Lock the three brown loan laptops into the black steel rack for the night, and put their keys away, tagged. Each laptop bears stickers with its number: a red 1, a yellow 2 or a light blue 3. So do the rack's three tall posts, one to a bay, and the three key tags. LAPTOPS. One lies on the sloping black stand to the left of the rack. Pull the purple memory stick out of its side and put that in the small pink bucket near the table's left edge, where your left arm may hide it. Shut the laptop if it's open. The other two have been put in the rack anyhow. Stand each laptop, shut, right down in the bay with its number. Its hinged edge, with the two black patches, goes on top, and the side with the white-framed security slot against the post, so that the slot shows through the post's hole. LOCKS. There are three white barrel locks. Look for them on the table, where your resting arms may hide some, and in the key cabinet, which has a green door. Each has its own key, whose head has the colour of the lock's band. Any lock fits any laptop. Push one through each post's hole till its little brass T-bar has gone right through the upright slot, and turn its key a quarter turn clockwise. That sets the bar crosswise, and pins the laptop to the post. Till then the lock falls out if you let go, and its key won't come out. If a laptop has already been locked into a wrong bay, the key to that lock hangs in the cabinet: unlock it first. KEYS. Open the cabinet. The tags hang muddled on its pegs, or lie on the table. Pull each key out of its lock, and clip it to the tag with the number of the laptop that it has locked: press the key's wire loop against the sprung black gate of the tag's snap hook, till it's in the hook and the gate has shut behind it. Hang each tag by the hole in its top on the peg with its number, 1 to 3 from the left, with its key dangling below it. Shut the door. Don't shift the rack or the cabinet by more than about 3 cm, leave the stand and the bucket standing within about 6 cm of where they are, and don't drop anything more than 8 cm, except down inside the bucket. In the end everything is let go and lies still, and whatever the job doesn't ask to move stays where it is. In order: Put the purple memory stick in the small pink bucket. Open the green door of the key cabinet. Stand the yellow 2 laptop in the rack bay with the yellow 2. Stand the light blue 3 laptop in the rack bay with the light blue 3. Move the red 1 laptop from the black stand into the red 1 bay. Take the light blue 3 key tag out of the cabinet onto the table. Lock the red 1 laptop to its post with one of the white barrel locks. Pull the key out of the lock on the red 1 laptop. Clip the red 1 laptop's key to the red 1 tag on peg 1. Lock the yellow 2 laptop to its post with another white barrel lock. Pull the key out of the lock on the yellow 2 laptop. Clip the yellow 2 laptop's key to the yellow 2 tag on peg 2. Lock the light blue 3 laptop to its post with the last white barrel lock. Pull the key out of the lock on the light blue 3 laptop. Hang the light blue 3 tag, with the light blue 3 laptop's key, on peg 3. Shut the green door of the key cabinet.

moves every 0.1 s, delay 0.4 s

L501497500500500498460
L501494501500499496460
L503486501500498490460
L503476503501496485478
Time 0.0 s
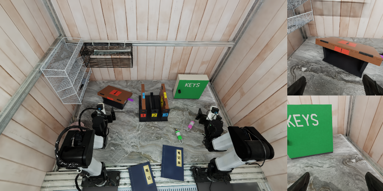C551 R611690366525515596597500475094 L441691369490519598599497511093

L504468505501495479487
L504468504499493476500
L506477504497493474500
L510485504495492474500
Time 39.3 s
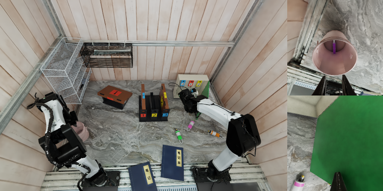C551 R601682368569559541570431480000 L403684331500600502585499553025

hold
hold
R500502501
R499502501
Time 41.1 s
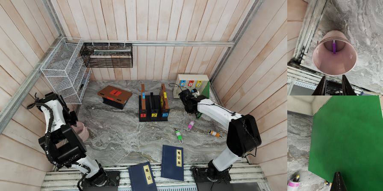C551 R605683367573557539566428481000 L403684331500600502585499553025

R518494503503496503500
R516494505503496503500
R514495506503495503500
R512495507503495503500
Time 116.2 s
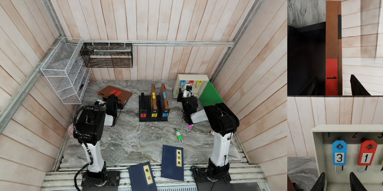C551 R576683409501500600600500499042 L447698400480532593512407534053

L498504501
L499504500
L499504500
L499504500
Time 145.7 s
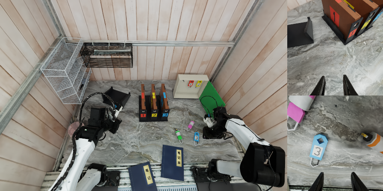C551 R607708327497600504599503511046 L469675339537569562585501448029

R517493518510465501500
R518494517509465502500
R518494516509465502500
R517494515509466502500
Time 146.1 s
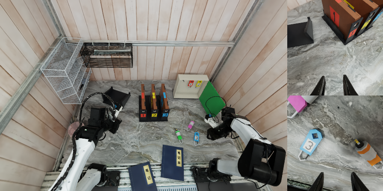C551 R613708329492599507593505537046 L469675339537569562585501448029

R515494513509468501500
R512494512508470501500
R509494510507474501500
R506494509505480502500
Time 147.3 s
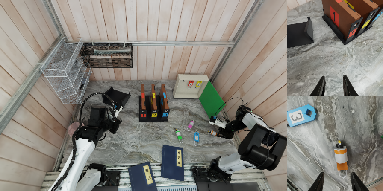C551 R627707335483598511555500584046 L469675339537569562585501448029

R498495504502495502500
R498495504501496502500
R498496503501497501500
R498496503501497501500
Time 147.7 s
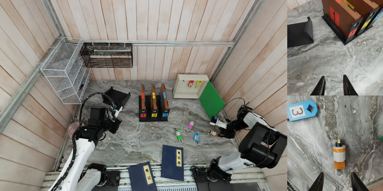C551 R628707335482598511549499587046 L469675339537569562585501448029

R498496502
R498497502
R498498501
R499500500
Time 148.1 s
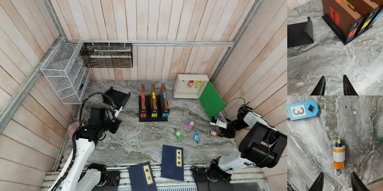C551 R628707335481598511547499588046 L469675339537569562585501448029

hold
hold
hold
R499504501
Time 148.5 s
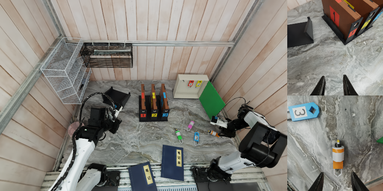C551 R627706336480597512546499589046 L469675339537569562585501448029

R498507502
R496516504
R493523506
R491529505
R492530506
R496525506
R498521506
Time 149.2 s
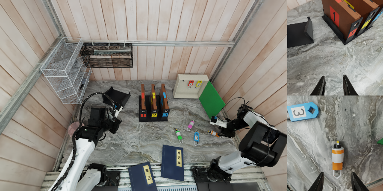C551 R627709337480597511545499589046 L469675339537569562585501448029

R499515505
R498512504
R498508502
R498506500
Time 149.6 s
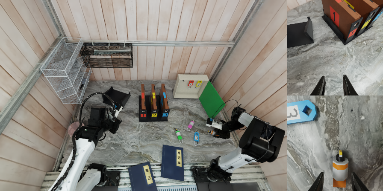C551 R624716337479597510544500590046 L469675339537569562585501448029

R498505499
R497505498
R497505498
R497504498
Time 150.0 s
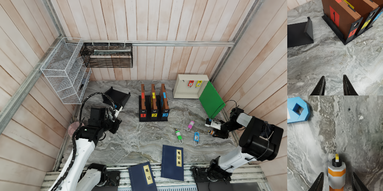C551 R625718339480597512545498589046 L469675339537569562585501448029

R499502500
hold
R500501500500499500460
R500501500500499500460
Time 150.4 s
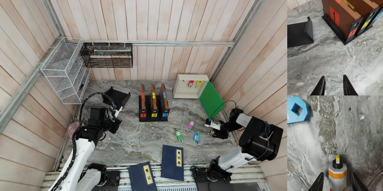C551 R624719338480597511546499589046 L469675339537569562585501448029

R499500499500499501475
R499500498500499501475
R499500498500499501475
R499498498
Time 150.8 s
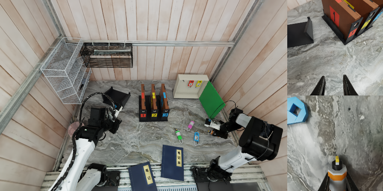C551 R624719339481597512546498589026 L469675339537569562585501448029

R499495498
R499488498
R499481499
R501474501
R503467505
R504468506504500498490
R503473504503500498490
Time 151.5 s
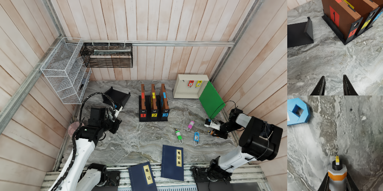C551 R623719337479597510546501589026 L469675339537569562585501448029

R502481502
R502485502
R503487504503500498490
R504487506503500498490
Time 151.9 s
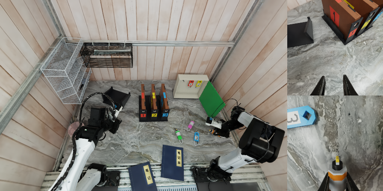C551 R623713338479597510546501589026 L469675339537569562585501448029

R505487506504500498490
R505487506504500498490
R504489506504500498490
R502493503
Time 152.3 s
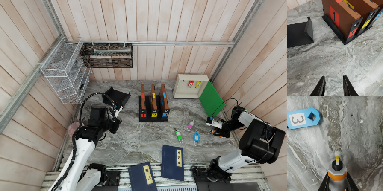C551 R623712337478597509546503589026 L469675339537569562585501448029

R501497501
hold
hold
hold
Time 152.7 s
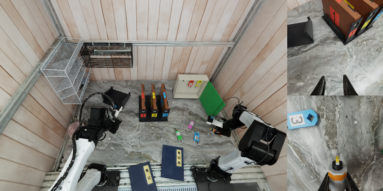C551 R624709338480597512546499589026 L469675339537569562585501448029

hold
R499500501500502499490
R498500502500505499490
R496500502500513499490
R493500502500519499490
R490501501499524500490
R489503499498528500490
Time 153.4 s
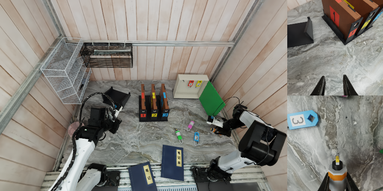C551 R623709338480597512546499589026 L469675339537569562585501448029

R489504500498530500490
R490505500498532499490
R493505501498532499490
R496505501498532498490
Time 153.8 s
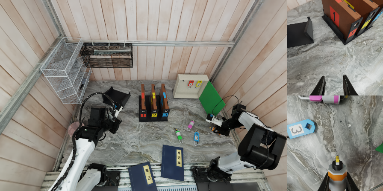C551 R620707339482597516561498580026 L469675339537569562585501448029

R498510501498531498490
R498514501498529497490
R501521501498523497490
R504523502499516496490
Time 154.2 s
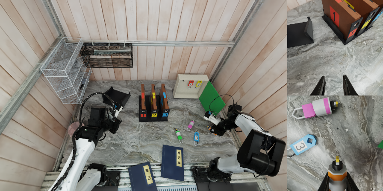C551 R616706339485597519579500561026 L469675339537569562585501448029

R507522504501512496490
R507521504501508496490
R506520503500506496490
R506519503500504496490
